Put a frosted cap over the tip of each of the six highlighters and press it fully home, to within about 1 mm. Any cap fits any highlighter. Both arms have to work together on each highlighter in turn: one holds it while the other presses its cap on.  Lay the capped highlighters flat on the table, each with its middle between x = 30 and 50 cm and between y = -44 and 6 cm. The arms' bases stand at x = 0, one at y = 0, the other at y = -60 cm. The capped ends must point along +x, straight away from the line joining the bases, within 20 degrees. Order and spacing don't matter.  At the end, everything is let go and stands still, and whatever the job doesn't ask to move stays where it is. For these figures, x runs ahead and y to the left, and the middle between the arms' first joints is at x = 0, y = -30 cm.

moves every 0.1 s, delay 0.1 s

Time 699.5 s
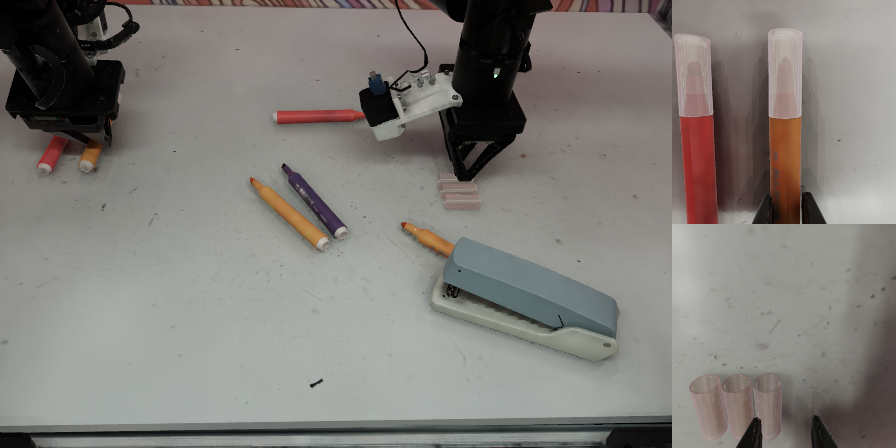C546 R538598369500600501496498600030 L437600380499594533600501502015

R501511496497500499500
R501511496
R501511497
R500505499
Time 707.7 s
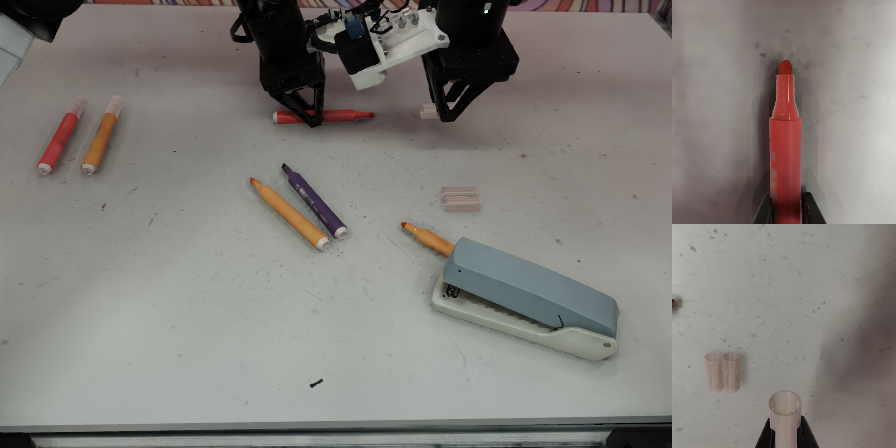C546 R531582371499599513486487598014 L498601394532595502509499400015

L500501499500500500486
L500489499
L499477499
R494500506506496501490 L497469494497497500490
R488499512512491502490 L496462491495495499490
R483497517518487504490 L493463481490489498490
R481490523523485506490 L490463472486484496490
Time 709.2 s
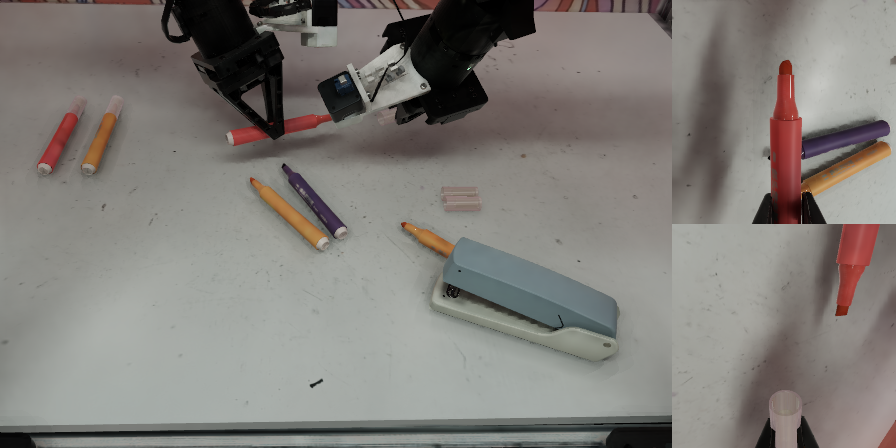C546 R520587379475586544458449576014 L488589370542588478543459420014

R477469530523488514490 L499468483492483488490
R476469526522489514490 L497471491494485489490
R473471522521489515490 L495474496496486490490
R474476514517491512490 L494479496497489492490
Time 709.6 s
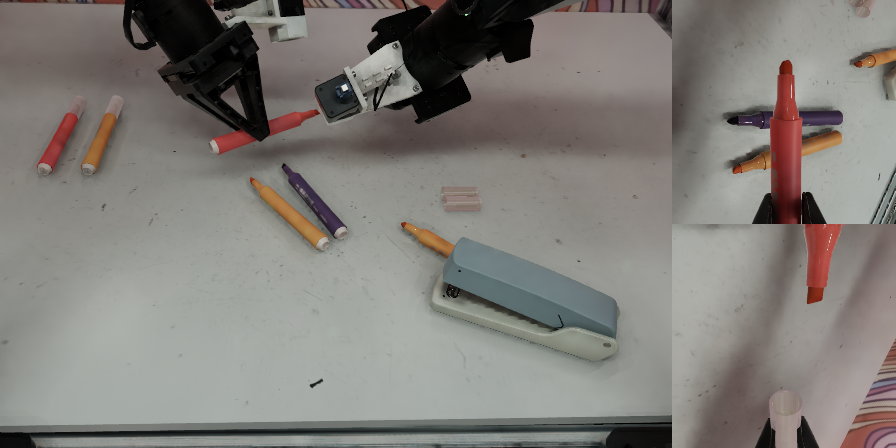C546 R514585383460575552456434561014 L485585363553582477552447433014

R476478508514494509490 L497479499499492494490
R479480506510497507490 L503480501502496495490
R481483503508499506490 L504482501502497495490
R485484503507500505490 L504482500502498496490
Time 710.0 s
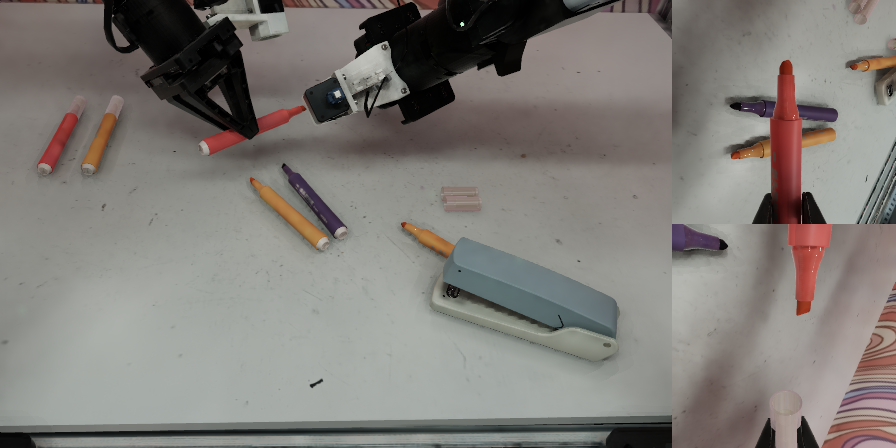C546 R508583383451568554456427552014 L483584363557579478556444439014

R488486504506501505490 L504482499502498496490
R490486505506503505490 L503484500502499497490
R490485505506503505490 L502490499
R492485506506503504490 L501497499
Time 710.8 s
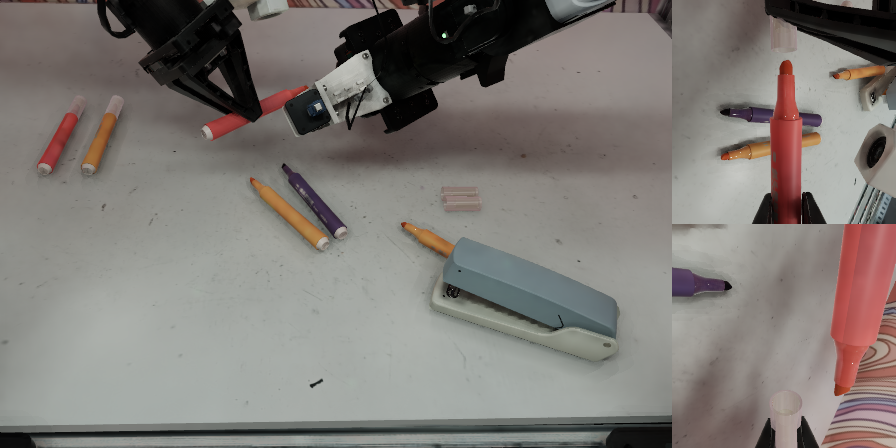C546 R504584380450568554455427551014 L484579363560578481555443439014

R497484510505503505490
R497485509505503504490
R498487508504502503490
R498489506503501503490
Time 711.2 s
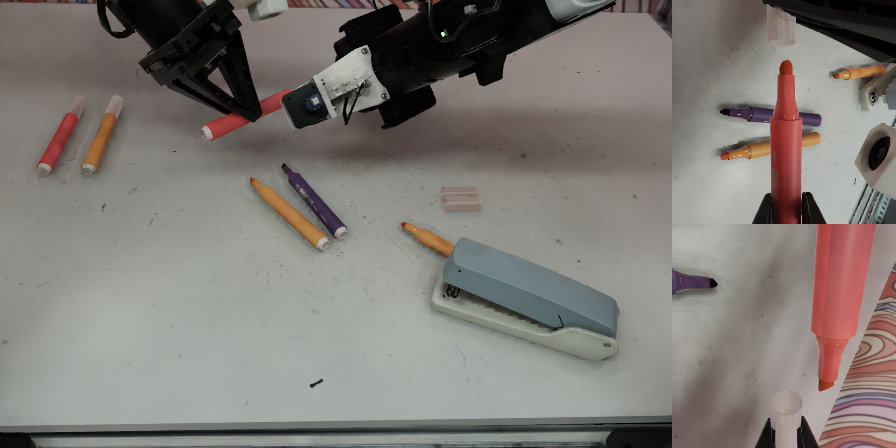C546 R504582382450565557458424550014 L484579363560578481555443439014

R498491504503500502490
R498493503
R499494502
R500496501
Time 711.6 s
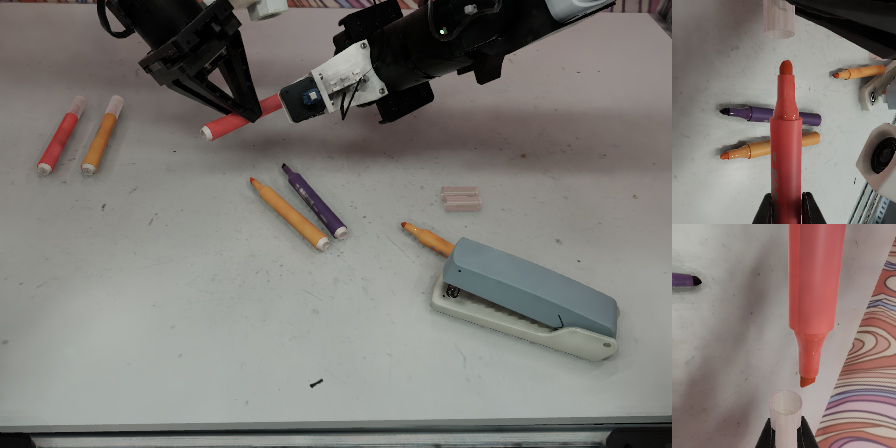C546 R503581382449564558459423549014 L484579363560578481555443439014

R500497500
hold
hold
hold
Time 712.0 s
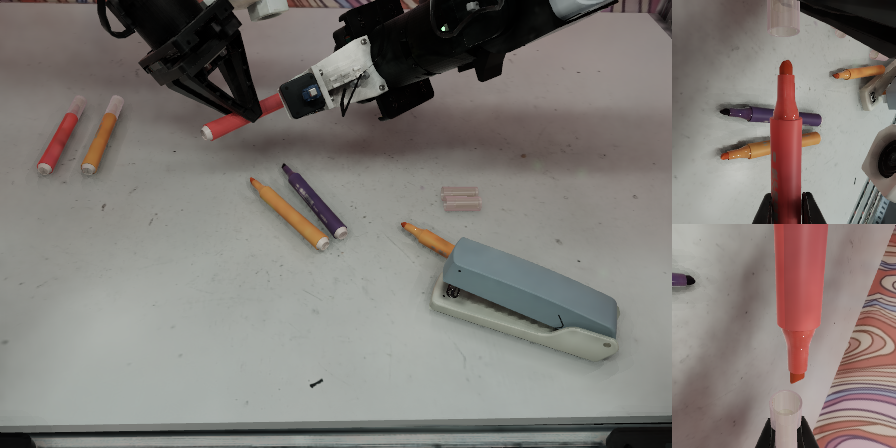C546 R503580383449563559460422548014 L484579363560578481555443439014

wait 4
R498499499
R495498498
R495498498
R495498498
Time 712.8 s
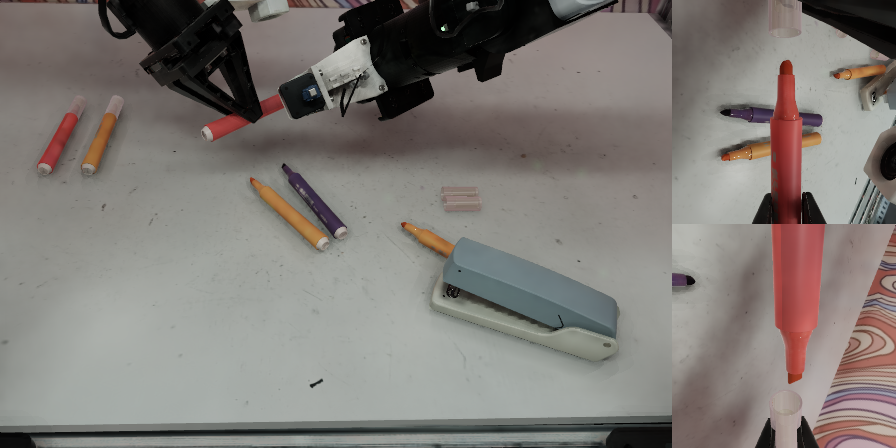C546 R503580382449563559459422548014 L484579363560578481554443438015

R497498499
R498498500
R498498500
R498498500
R498499499
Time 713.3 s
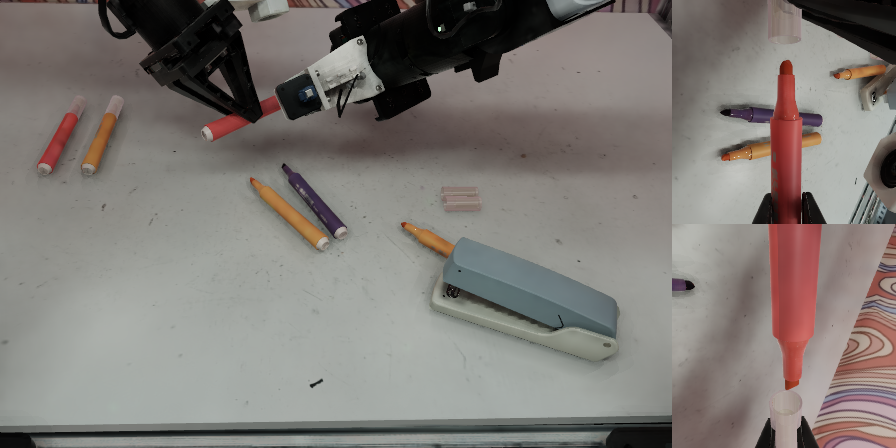C546 R502579382449562559459422547014 L484579363560578481554443438015

hold
R500502498
R501502499
R501502499
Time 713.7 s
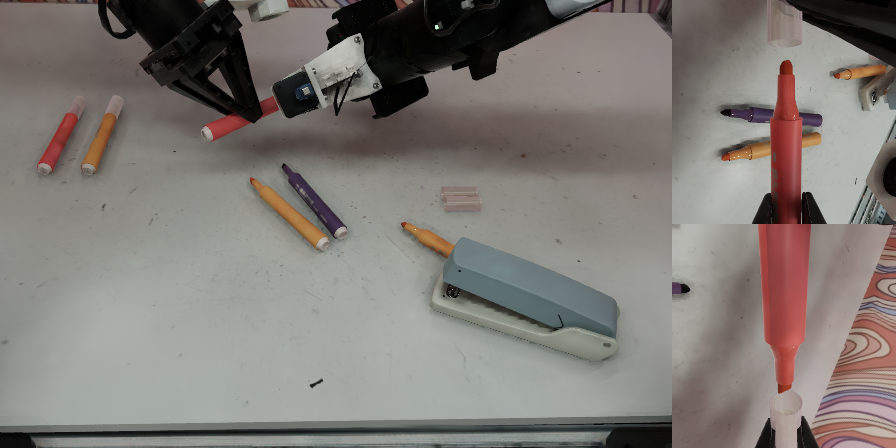C546 R502579382449562559459422547014 L484579363560578481554443438015

hold
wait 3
R498500498
R495500496500499500490
R493500495
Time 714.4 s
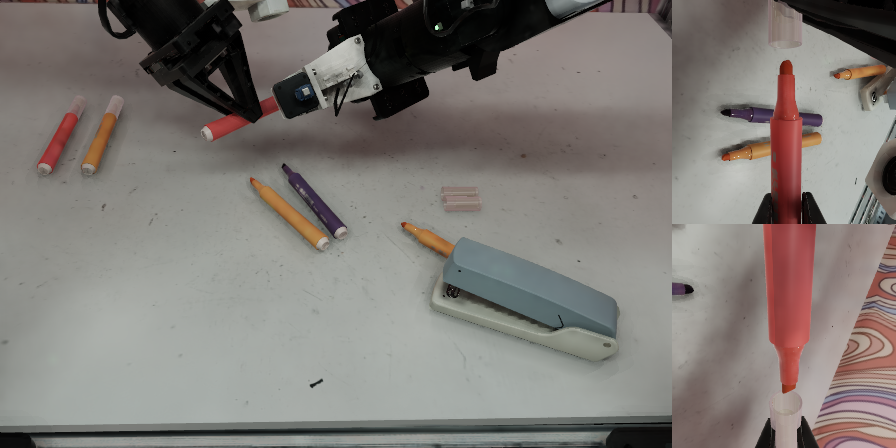C546 R502579382449563559459422548014 L484579363560578481554443439015

R492500494500497500490
R490500492499498501490
R489500491
R486501488498499501490
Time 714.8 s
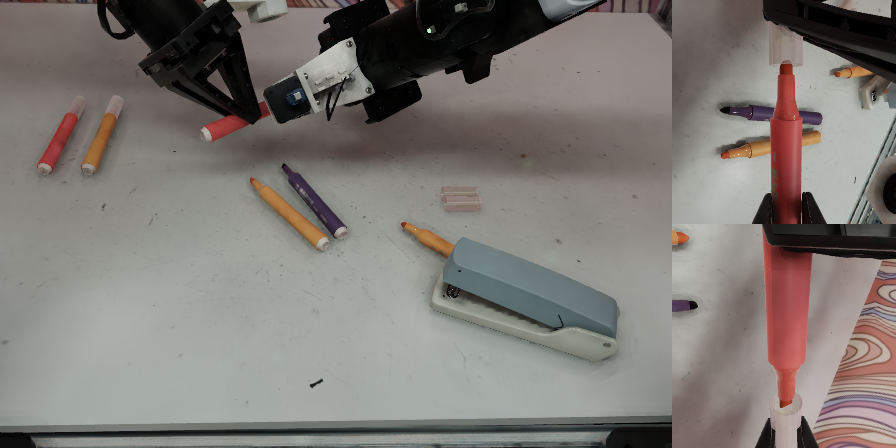C546 R499579380448563558459422548014 L484579363560578480555443439015

R485500487
R488500490
R487500490499498502490
R487500491499497502490
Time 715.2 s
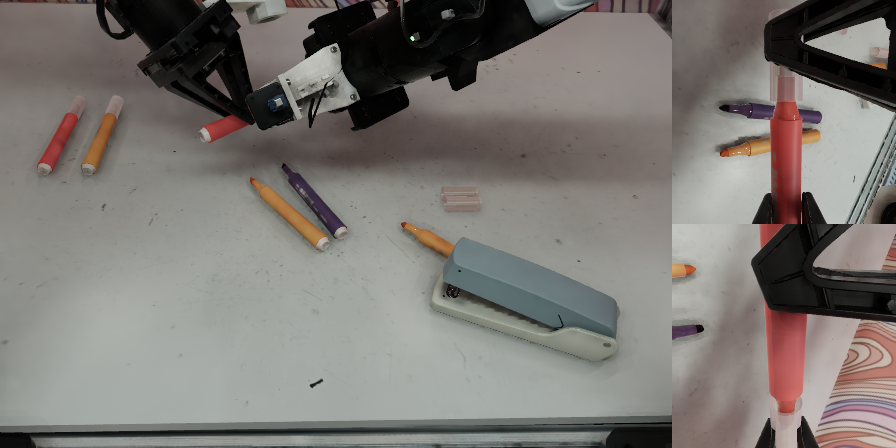C546 R497579377449564558459423549014 L483579362560578480555442439015

R488500491499496502490
R488500492499496502490
R485500490498495503490
R483500488498495503490
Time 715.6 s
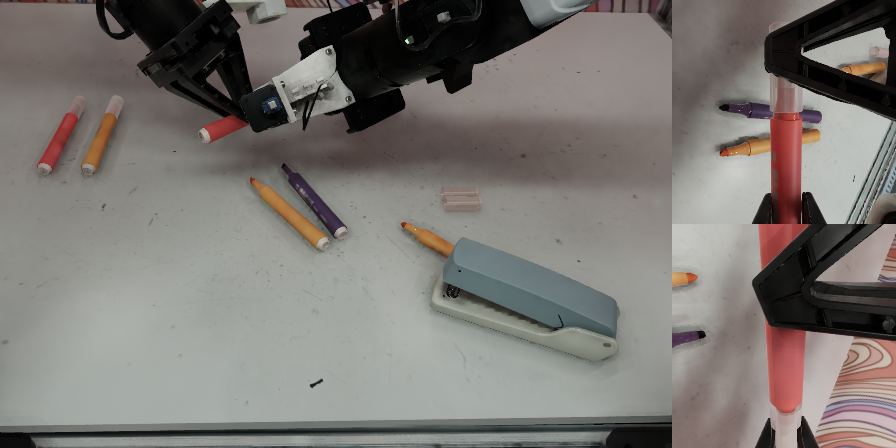C546 R496579376449564558459423549014 L483579362559578480555442439015

R482500487498494503490 L501500502
R482500488498494503490 L501500502
R482500488499494503490 L502499503
R483500489499494503490 L502499503
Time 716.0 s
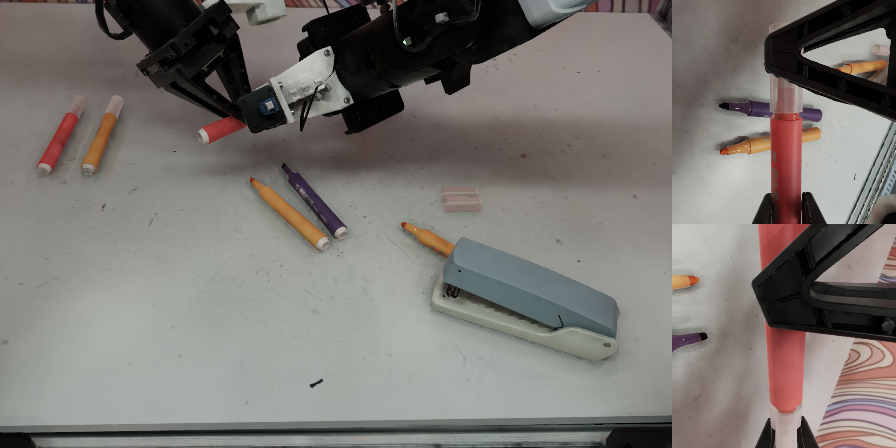C546 R496580376450564558459423550014 L483579362559578479555443439015

R483500489499494504490 L502499503
R483500489498493504490 L501499503
R483500489498493504490 L501499503
R483500489499493504490 L501499503
R484500490499494503490 L502499502
R484500490499494503490 L502499503
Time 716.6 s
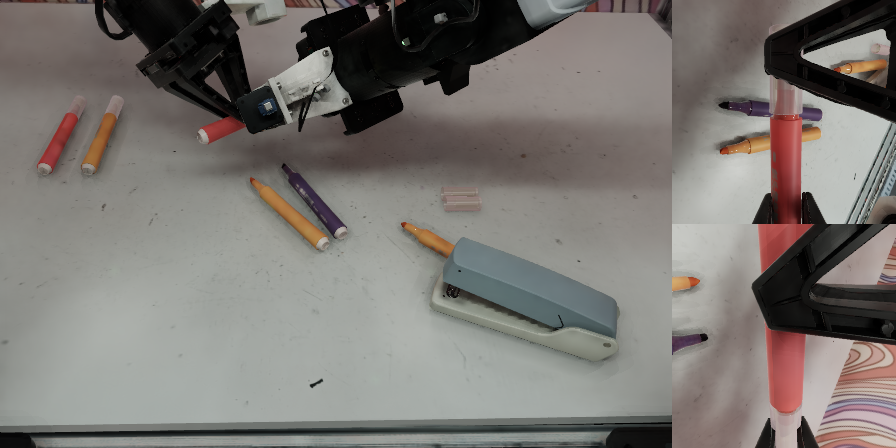C546 R495580375450564558460423550014 L483579362559578479555442440014

R487499493499494503490 L502499504
R488499493499495503490 L502499505503499498490
R489499493499494503490 L502499505503499498490
R489499493499495502490 L503499505503499498490
R489498494499495502490 L503499505503499498490
R489498494500495502490 L503499505503499498490
R489498494500495502490 L503498505503499498490
R489498494500495503490 L503498506503499498490
R489498494500495503490 L503498506503499498490
R489498494500495503490 L503498506503499498490
R489498494500495502490 L503498506503499498490
R495498498500496501490 L503498506503499498490
R501497503501498501490 L503498506503499498490
R504497505502498500490 L503498506503499498490
R506497507502499500490 L503498506503499498490
R507497507502499500519 L503498505503499498490
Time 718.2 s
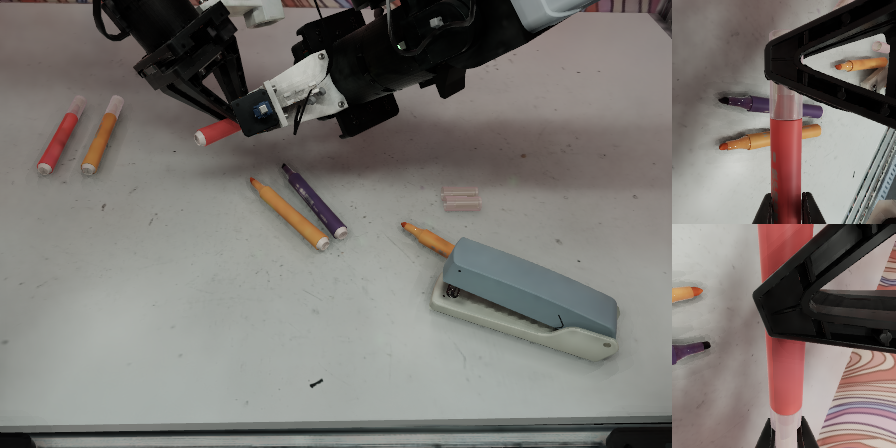C546 R495580375450564558460423550014 L483580362559578479555442440014

R508497507501499500519 L503498504
R521494509500499500517 L495502507504495501490
R544492519501505496500 L484506499502491506490
R557490525503508494500 L478508493500489508490
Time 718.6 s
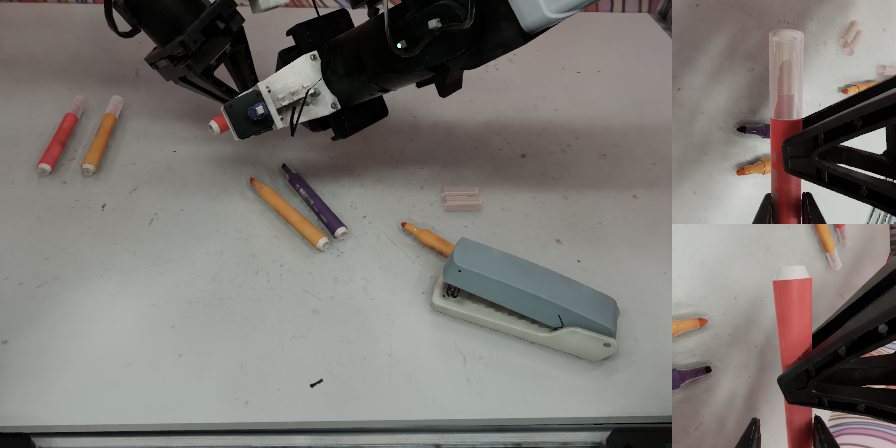C546 R491578373441562551460422548032 L484581367562578488557446438014

R564497519498514490500 L471508497502485511490
R563510508492517485500 L466508503505482513490
R563524498484521481500 L463512506505480516490
R565529496481524479500 L461514507505478517490
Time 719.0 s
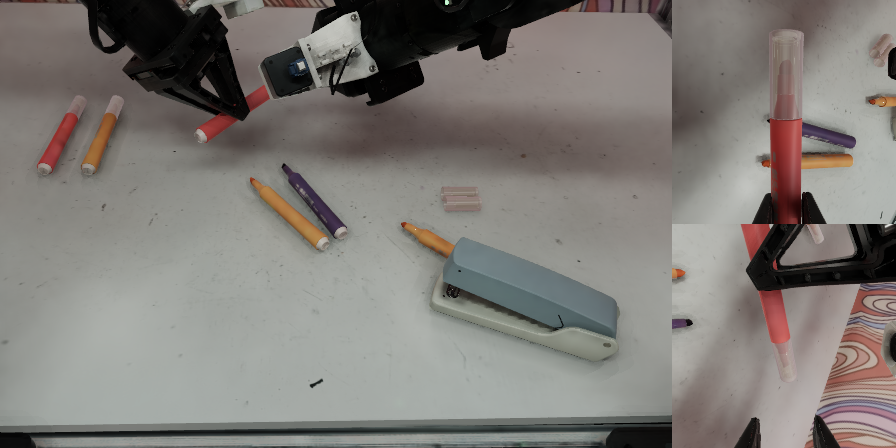C546 R500574375445565552461424553032 L477583369557582503570454446014

R566525497480527479500 L461515509504477518490
R567521497480528480500 L459516508504477519490
R568520495480529481491 L458516509503476520490
R570522494479530481491 L457516509503476521490
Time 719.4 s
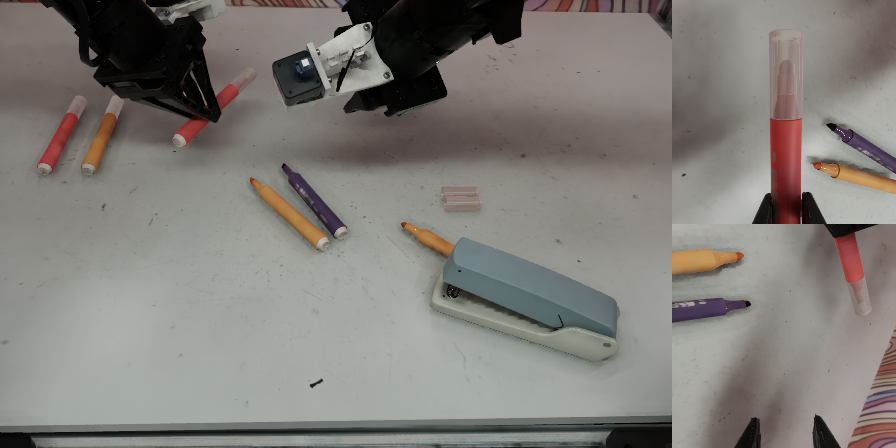C546 R506578372457578546462438569030 L470586373545587518584465458014

R571524492477529481494 L456516508502476521490
R571524491477529482500 L455516507501476521490
R571526489475528482500 L454515506500476522490
R570530485474527482500 L453516506499475522490
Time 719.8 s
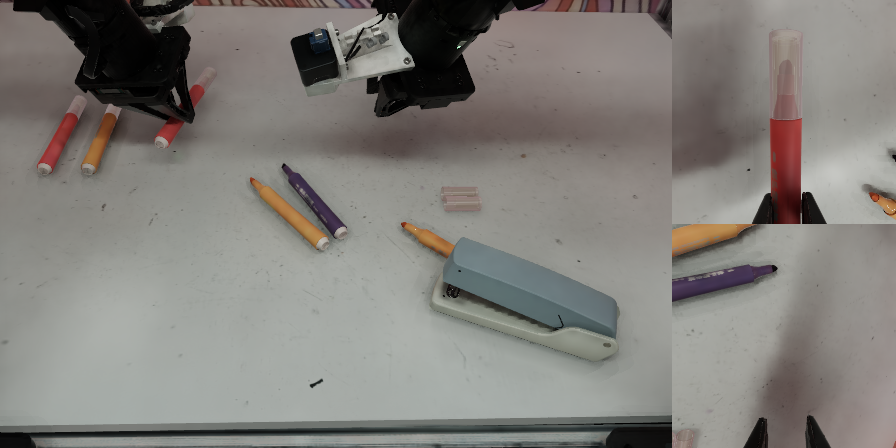C546 R515579370470588538474454585024 L462590379527591531595479477015

R568530482473526484500 L457521502497478520490
R564527481474524486500 L463526498495482518490
R557522482478519487500 L470526494494488515490
R548523485483514487500 L476523490493493512490
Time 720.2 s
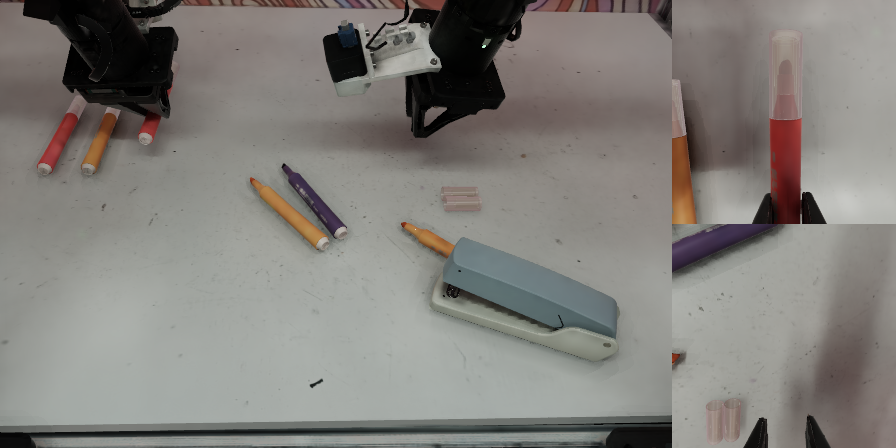C546 R526584367481596522491476597024 L454594384509592538600491498014

R540524486486509486500 L481520488494496510490
R537525488488507486500 L483520486493498509490
R537524490489506486500 L484522485492498509490
R537522492490506486500 L484522484492499509490
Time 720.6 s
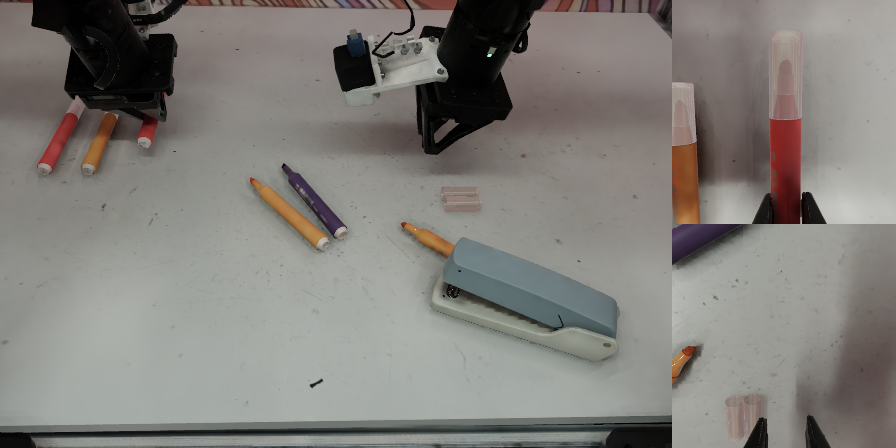C546 R527587365483597516494483598024 L453595385507592540600493500014

R537520492491506486500 L484522484492499509490
R537520492491506486500 L485521483492500508490
R537519492491505486500 L485521483492500508490
R536517493492505487500 L485519483492500508490
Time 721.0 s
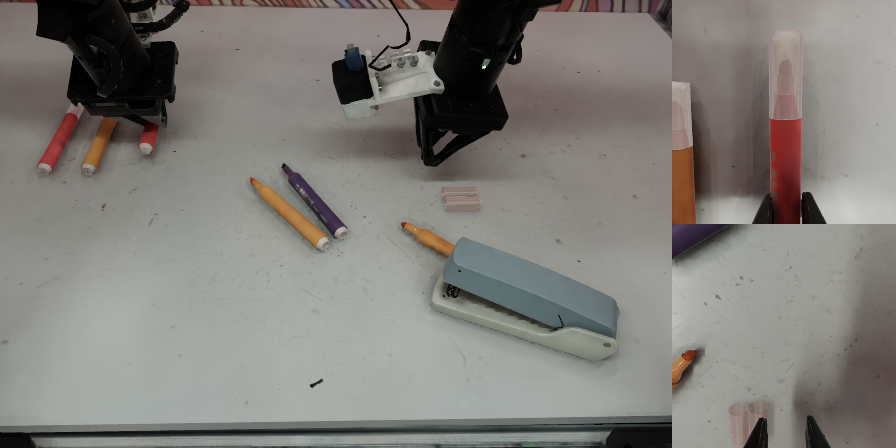C546 R528590365485598512494486599024 L453597385506592540600493501014

R536514493493505487500 L485517483491500508490
R536511494494505488500 L485516483491500508490
R536510494494505488500 L485516483491500508490
R536510494494505488500 L487514484492500508490
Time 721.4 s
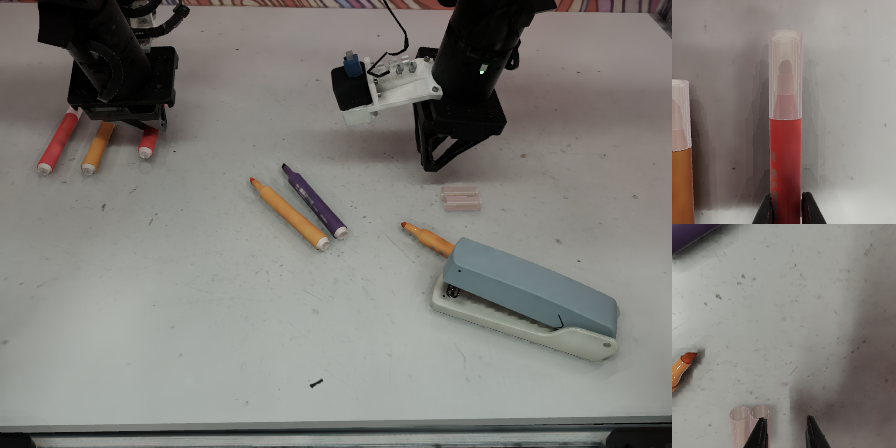C546 R528592364485598511494488599024 L451599384504592539600495502014

R536510494494505488500 L490510485493501506490
R533510493494504488500 L493507488495501504490
R525509492495502489500 L496503492497501503490
R516506492496500492500 L498501496
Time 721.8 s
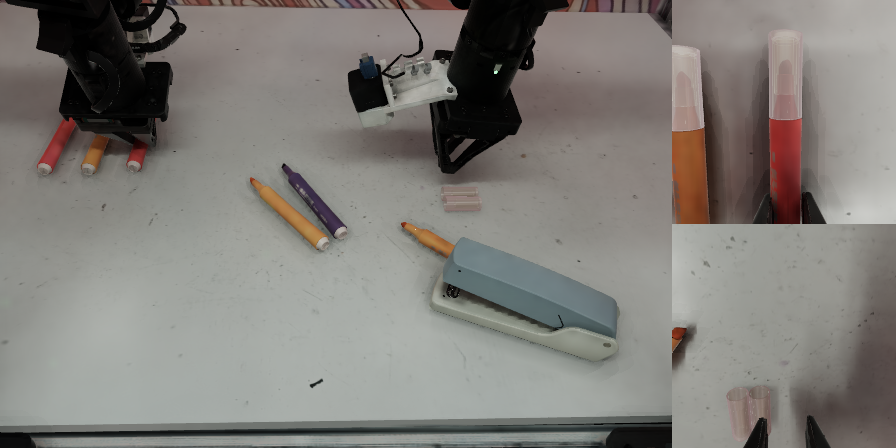C546 R533593365491599509498491600024 L449601382500594534600499502014

R510503495498499495500 L499501496
R505501497 L499501496
R502501499 L499501496
L499501497
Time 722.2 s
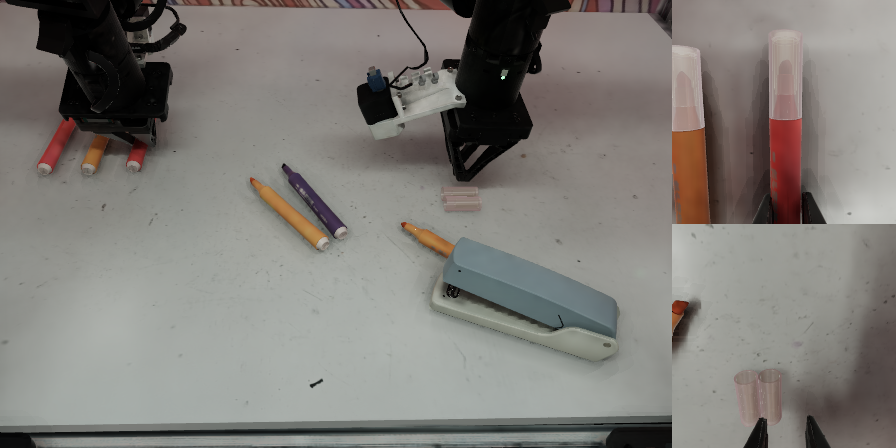C546 R536594363496600506497493600024 L449601382500594534600499502015

L498501497
L498501497
L499501497
L499501497
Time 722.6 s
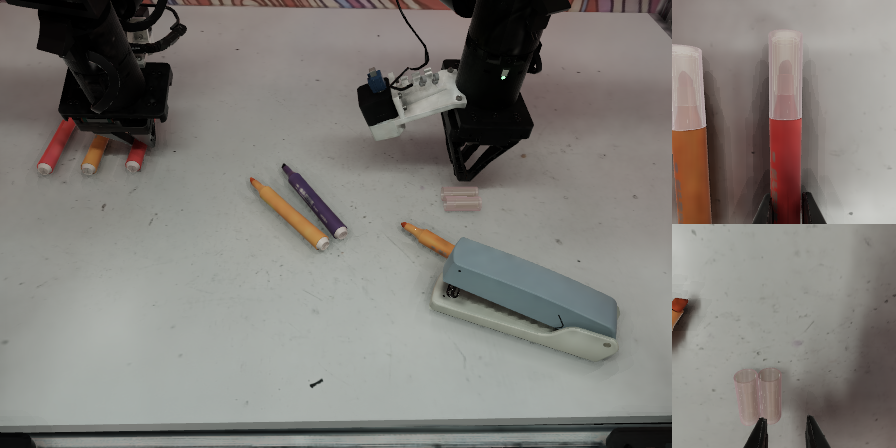C546 R537594363497600507497493600024 L449601381499594534600500502015

L500501497
L500501498
hold
hold
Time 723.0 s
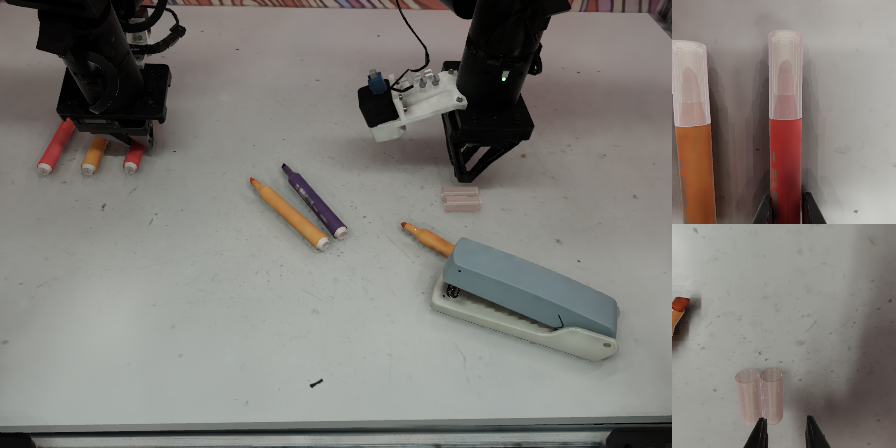C546 R537594363497600506497494600024 L448601381498594534600501502015

hold
R500506499498500500493
R501511497497500499492
R501512497496500499495
R500512497496500499500
R500510498497500499500
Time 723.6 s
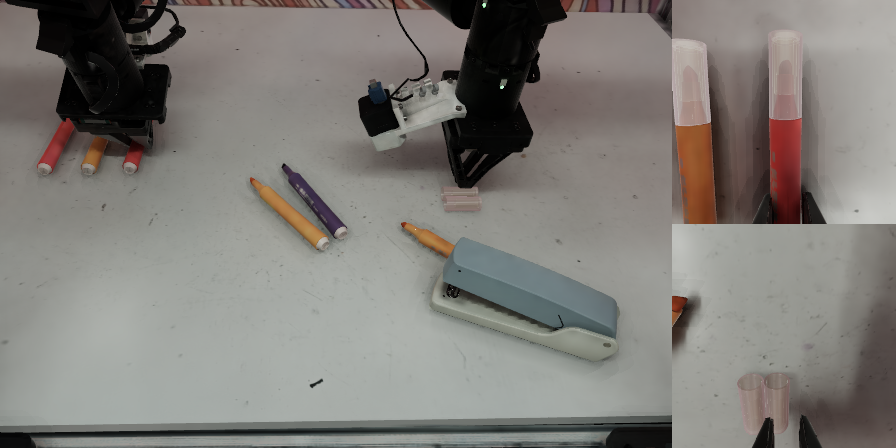C546 R537597362498600503497497600017 L448601381498594534600501502015

R500509498497500499500
R500508498
R500508498498500499500
R500508498498500499500
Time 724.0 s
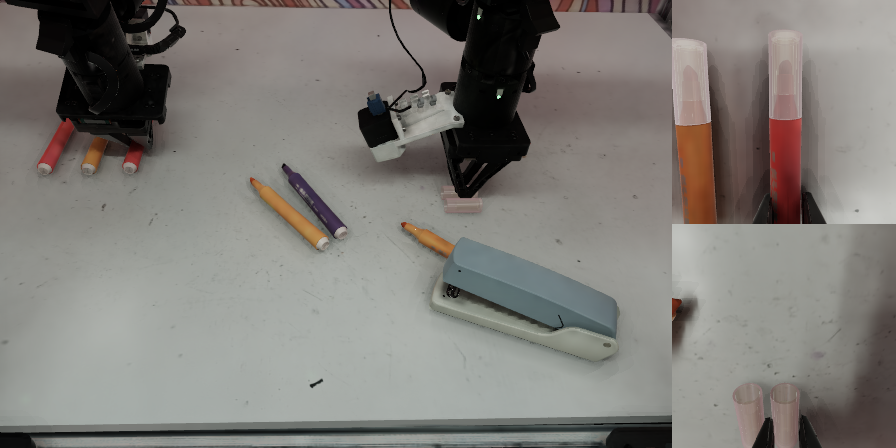C546 R538599361500600501497499600017 L448601381498594533600501502015

R500508498
R500507498497500499500
R500505498
R499503499
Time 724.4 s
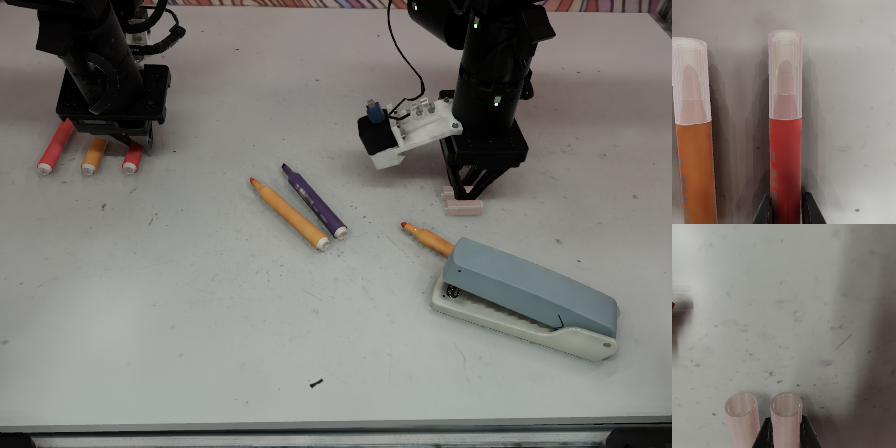C546 R538601361501600499497501600017 L448601381498594533600501502015

R498502500
R499502500
R499502500
R499502500
R499502500
R499502500
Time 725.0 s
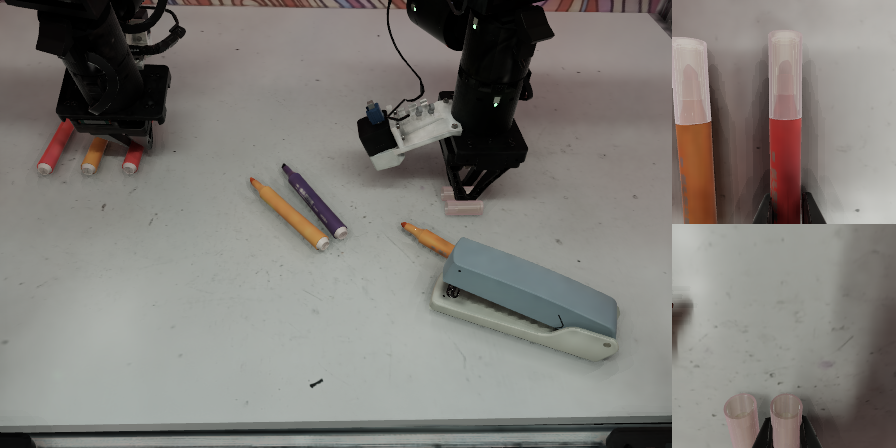C546 R538601361501600499497501600017 L448601381498594533600501502015

R499502500
hold
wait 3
R499502499 L500499500500500499519
R499503499 L500499500500500499519
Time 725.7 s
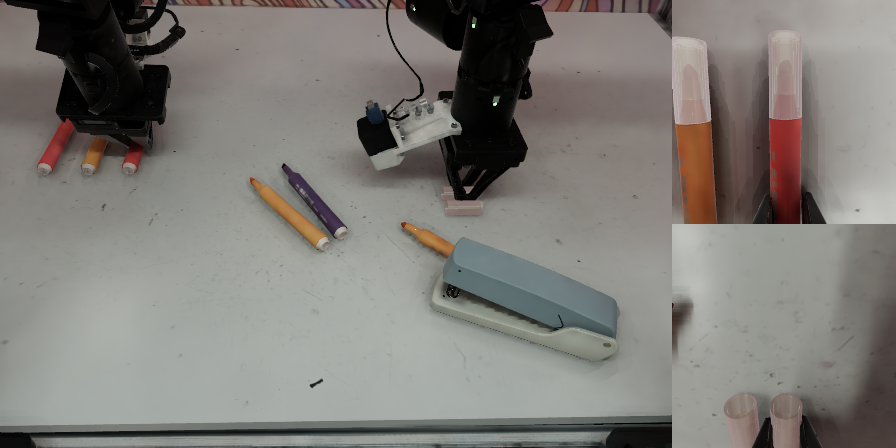C546 R538601361501600498497502600017 L448601381498594533600501502015

R499503499 L501492501500500499517
R499503499 L503486502
R499503499500500500483 L509474498500498499500
R499503499500500500483 L516462495501495498500
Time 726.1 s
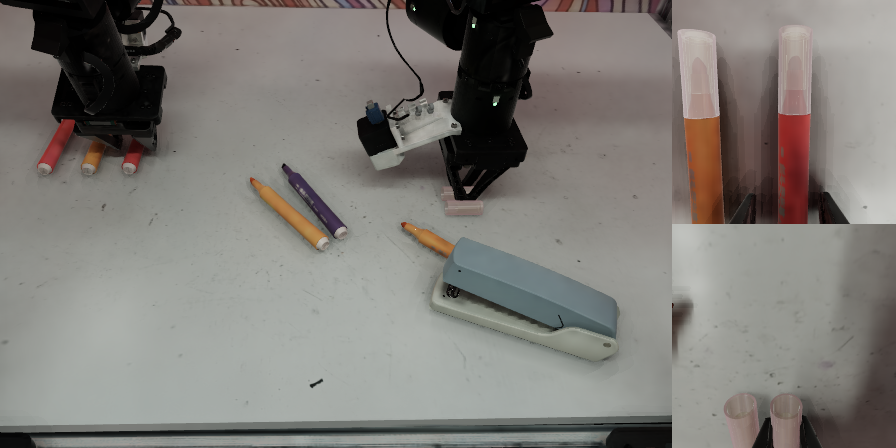C546 R538601361501600498497502600015 L447601379498595531600502503033

R500503498499500500486 L527456493503490497500
R500503498499500500486 L535453495507486495500
R500503498499500500486 L536456497508483495500
R500494498 L535465495509479496500
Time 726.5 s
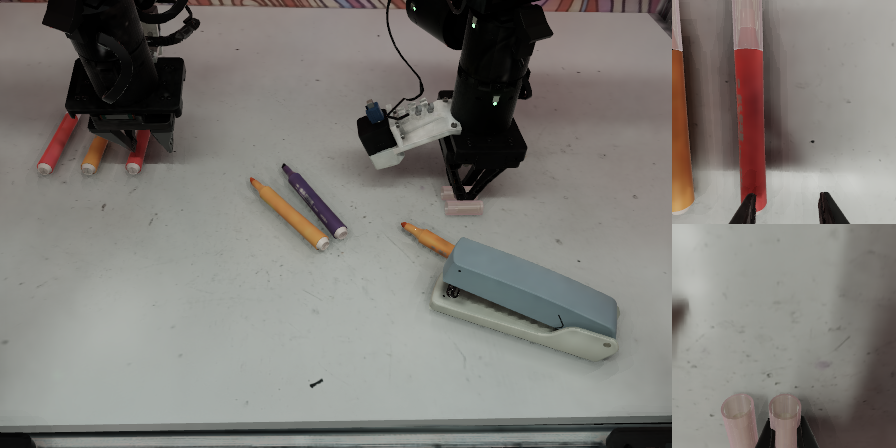C546 R538601361501600499497501600014 L458594371498597526600499509033

R500486498 L535471495509477496500
R499480499 L534474495510477496500
R497473506502499500490 L536475497510476495500
R496468513505497500490 L537475498511476494500
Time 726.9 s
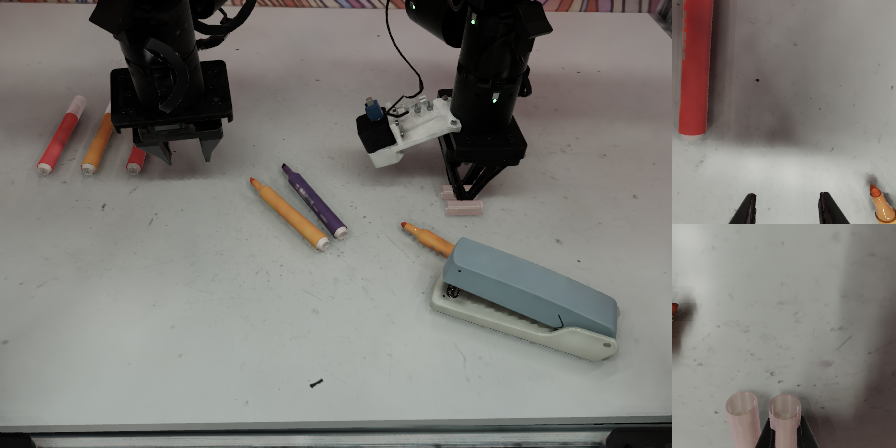C546 R538600361501600497497503600014 L467593364495597524597499523033

R496467517507496500490 L537477498511476494500
R496468525510493500490 L537482496510476495500
R495470533513491500490 L536485495510476495500
R494470540515490500490 L537489495509476496500
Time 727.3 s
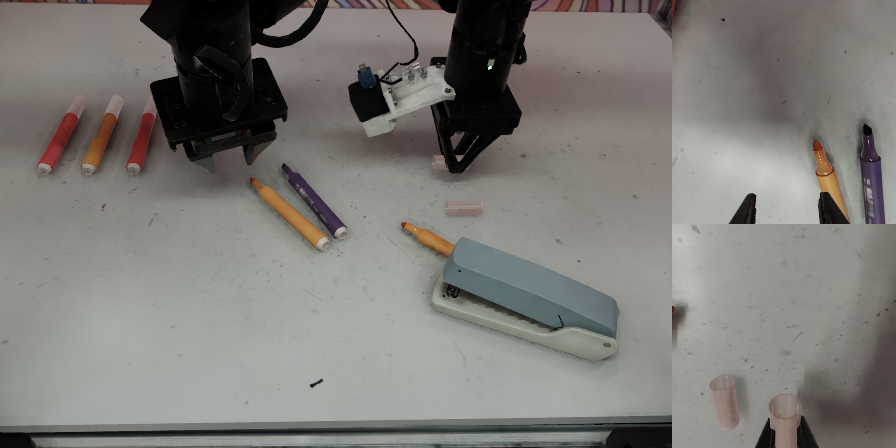C546 R534593368498600504492496600014 L480589357494596528590494542033

R494472544516489500490 L534492495508478496500
R496474542516490499490 L531492497508479497500
R496476539515491499490 L526492500508482497500
R497476535514492500490 L522492502508484498500
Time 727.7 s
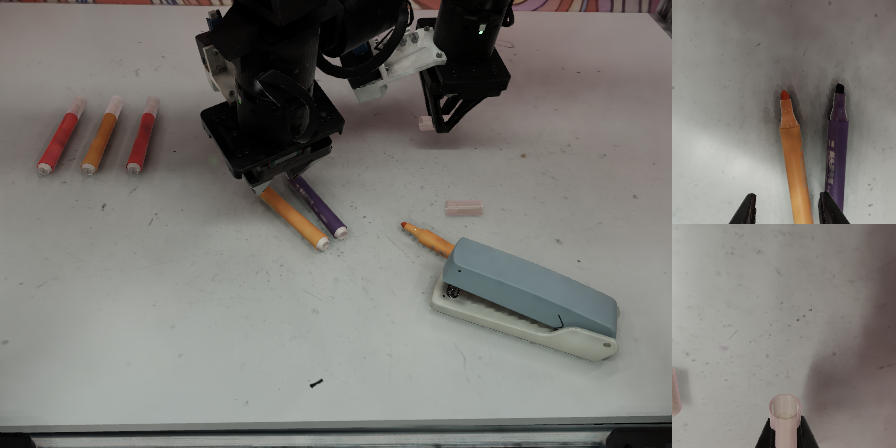C546 R532589378496599514482486597014 L490590352491595529582491556033

R497478529513494500490 L517491504507487498500
R500481521510497500490 L511496507506491500500
R501483515508498499490 L507499509505494501500
R501484512507499499490 L506501509504496502500
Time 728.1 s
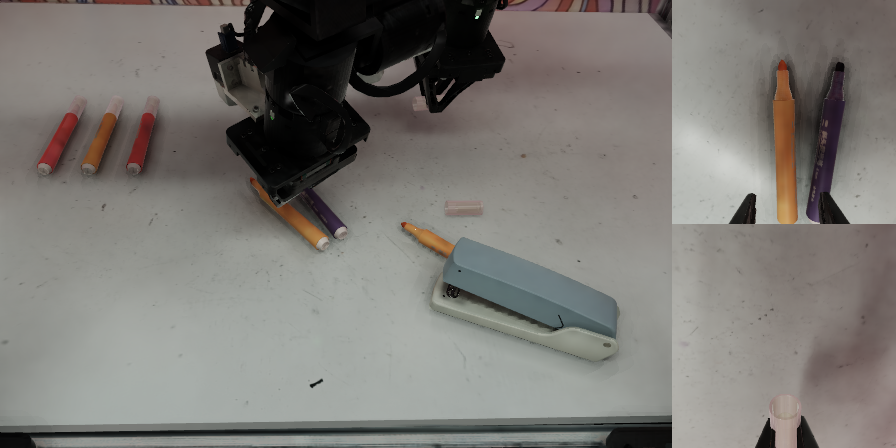C546 R531587383494598518478481596014 L493591350489595528577490563033

R501484511507500499490 L507501509504497502500
R502484510507501499490 L508500510505498501500
R502484510507501500490 L508499510505498501500
R501485509506500500490 L508500510505499501500
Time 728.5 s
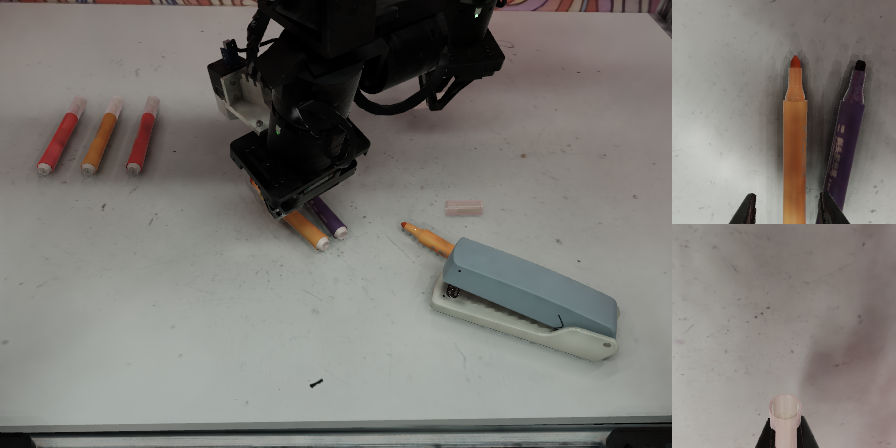C546 R531587384495598519477480595014 L492594349485595526576494565033

R500487507505500500490 L508498510505499501500
R500488505504500501490 L508496511505499500500
R500490503503500501490 L508493512506499500500
R500492501 L508491512506500499500
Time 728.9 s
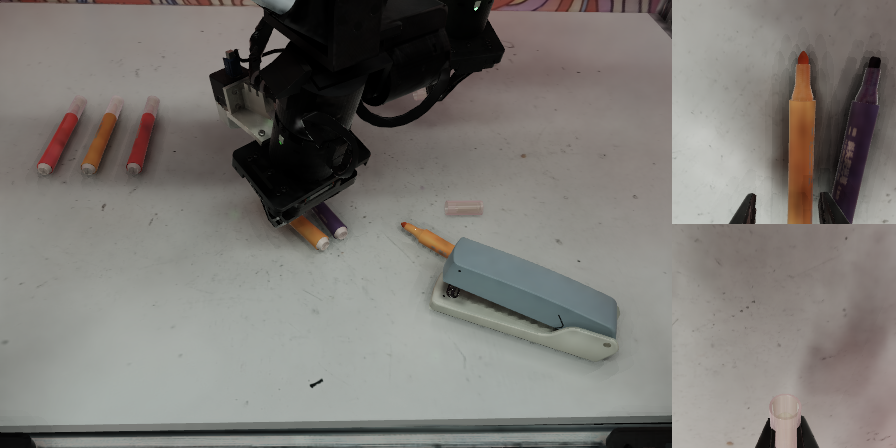C546 R531585386495597522477477595014 L492596349483595525575496566033

R500494500 L508491512506500499500
R500497500 L508492511506500499500
L507493510505500500500
L505496506503500500500
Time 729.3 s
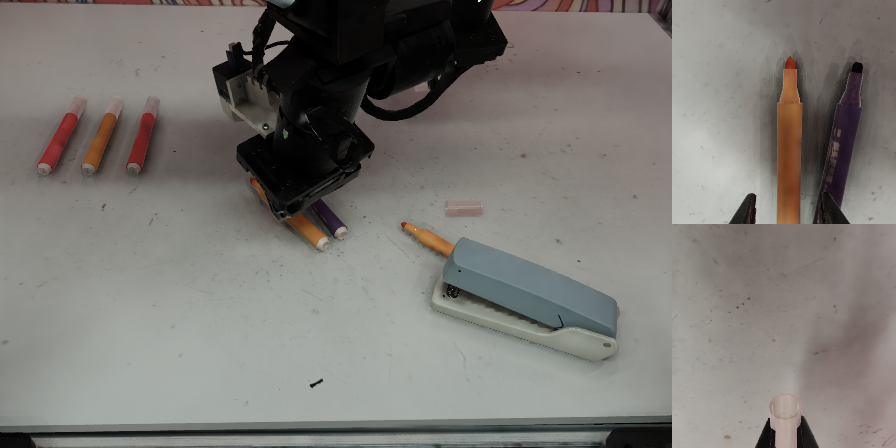C546 R531583386495597524477475594014 L494594351484594529575493566033

R500502499 L502499503
R500502499
R499502499
R500502499
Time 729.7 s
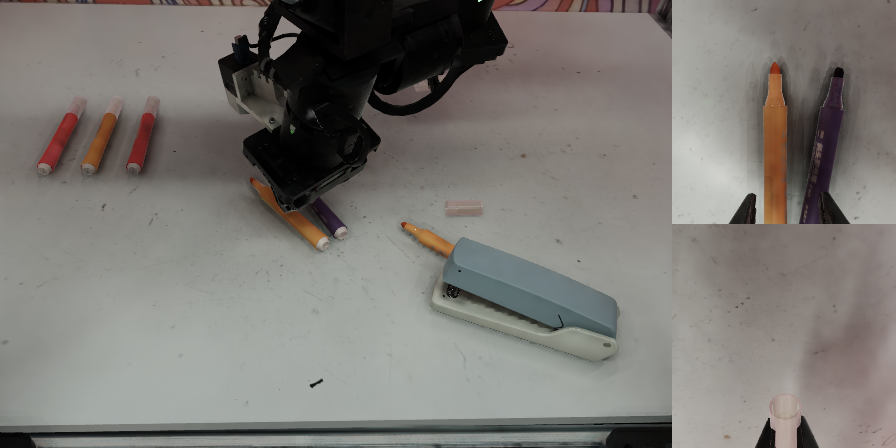C546 R531583386495597524477475594014 L494594352484594530575492566033

R500502499
R500502499
R500502499
R500502499 L499505499499500501490
R500502499 L498509498498500502490
R500502499 L496516497497500504494
R500502499 L495520497496500505500
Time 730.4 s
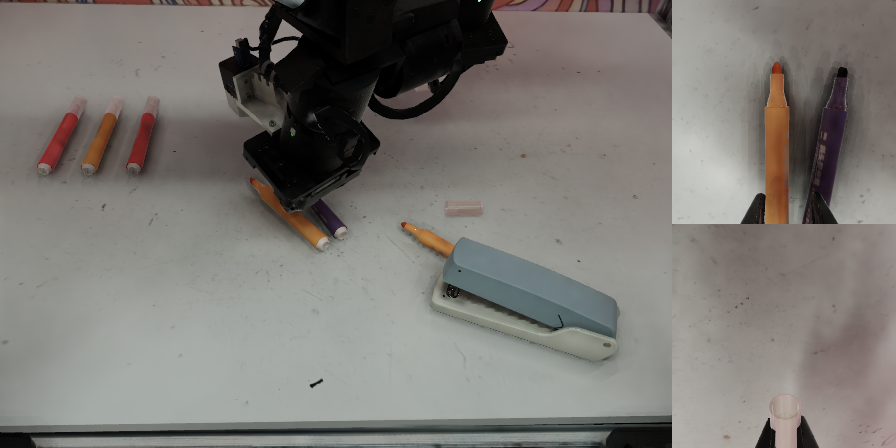C546 R531583386495597524477475594014 L494596352482594529575494566023

R500502499 L495518497497500505500
L496515497497500504500
R500502499 L498507499
R500502499 L499503499
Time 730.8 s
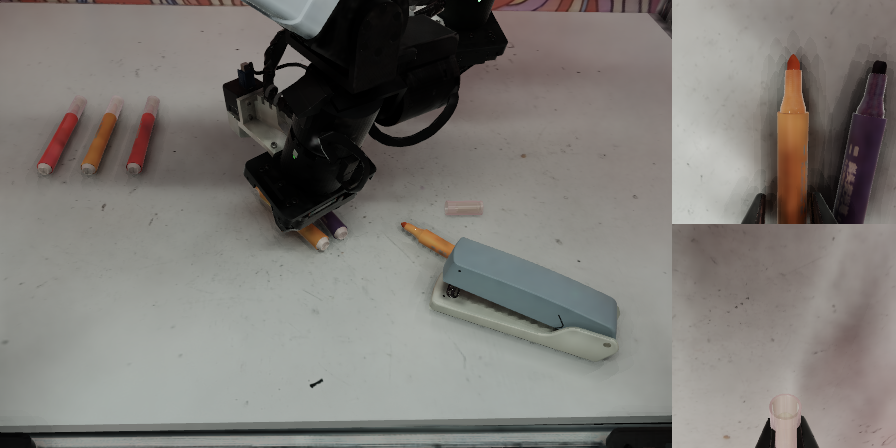C546 R531583386495597524477475594014 L493601351478594526575500566023

hold
hold
R500502499
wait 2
L500501500500500500477
L500501500500500500477
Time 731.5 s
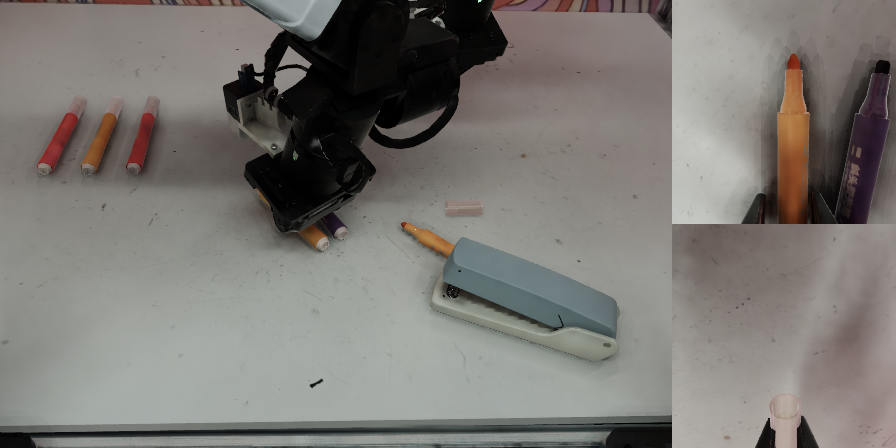C546 R531583386494597524477475594014 L493601351477594526575500566019

L500501500500500500486
L500501500500500500486
L500501500500500500486
L500490500
L500478500
L499471501501503499490
